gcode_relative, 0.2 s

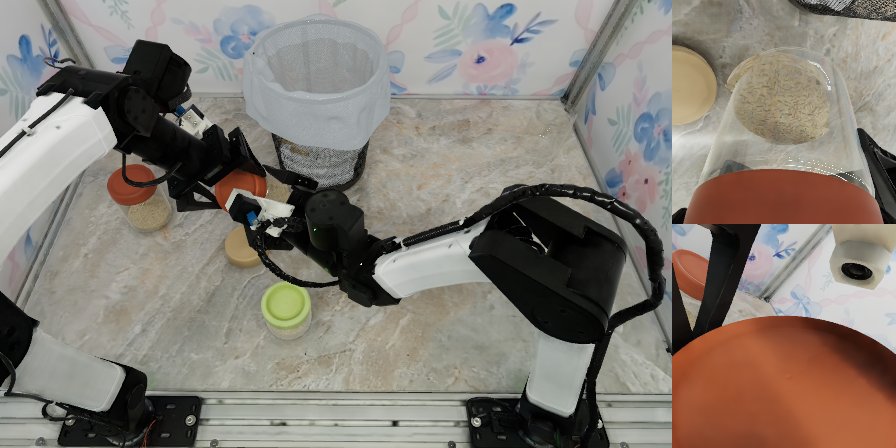R 309 123 171, 69 72 -10, 59 -48 65, 84. L 296 150 204, 18 -51 -84, 27 -80 54, 87. Camera -121 -1 714, 56 0 -83, 1 -100 0

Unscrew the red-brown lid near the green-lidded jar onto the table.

T1 G91 G1 X-0.4 Y0.1 Z0.0 A0.0 B0.0 C0.0 S67.8
T2 G91 G1 X0.9 Y1.3 Z1.0 A-6.0 B7.0 C11.2 S70.1
